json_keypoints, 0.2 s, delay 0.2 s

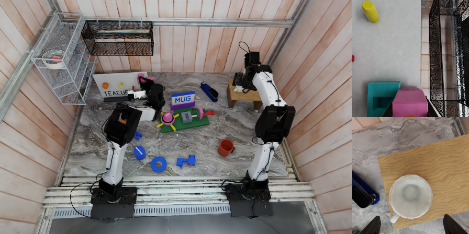R 510 -342 179, 48 -15 -86, -31 -95 0, 76. L 544 200 180, 84 55 1, -1 0 100, 30. Camera -180 50 950, 54 -3 -84, -3 -100 2
{"right": {"points": [452.0, -323.2, 283.0, 524.4, -295.9, 179.5, 495.2, -387.1, 179.4]}, "left": {"points": [443.7, 133.9, 179.1, 543.7, 199.9, 205.2, 544.3, 199.7, 155.2]}}

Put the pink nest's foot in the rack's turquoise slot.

{"right": {"points": [451.9, -323.2, 283.0, 524.5, -295.5, 179.5, 494.9, -387.5, 179.4]}, "left": {"points": [440.9, 133.8, 171.9, 541.3, 199.6, 181.0, 541.0, 199.8, 161.0]}}
